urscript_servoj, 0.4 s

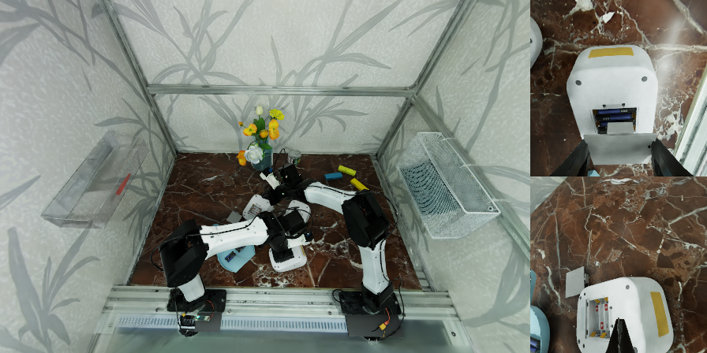R joints 36 121 86 -12 -27 3, 396 72 93, 23 71 -66, 73 -58 -36, 0. L joints -61 96 67 -48 3 14, 154 -6 87, 4 -24 -97, -97 -23 2, 53. Camera -131 60 892, 62 1 -78, 1 -100 0
servoj([0.6206, 2.1139, 1.5003, -0.2146, -0.4633, 0.0554]) # right
rq_move(255) # right
servoj([-1.0564, 1.6703, 1.1749, -0.8307, 0.0578, 0.2468]) # left
rq_move(115) # left

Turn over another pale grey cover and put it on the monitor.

servoj([0.6245, 2.1195, 1.5081, -0.2222, -0.4628, 0.0708]) # right
servoj([-1.0587, 1.6921, 1.1483, -0.8099, 0.0431, 0.2179]) # left
rq_move(131) # left
